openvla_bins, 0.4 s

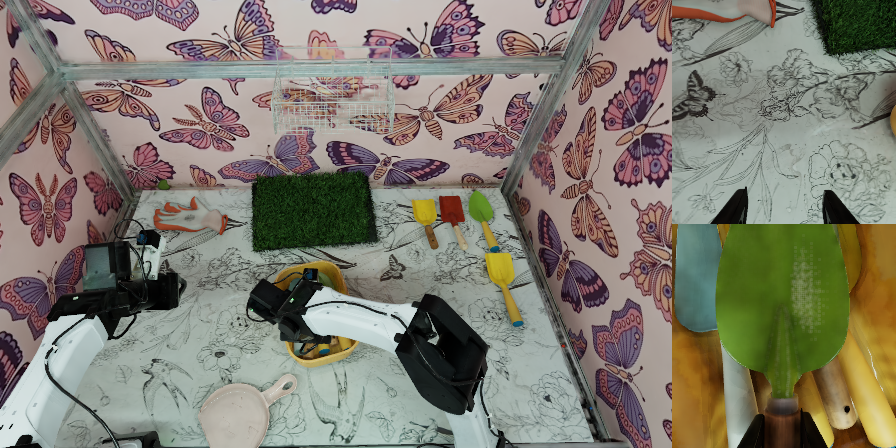R -54 227 875, 6 29 96, 100 4 -8, 20. L -341 127 829, 16 -1 99, 99 -1 -16, 46. Camera 888, 0 -63 -78

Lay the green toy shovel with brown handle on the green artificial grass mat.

147 85 119 132 123 128 0 128 128 128 128 128 128 128
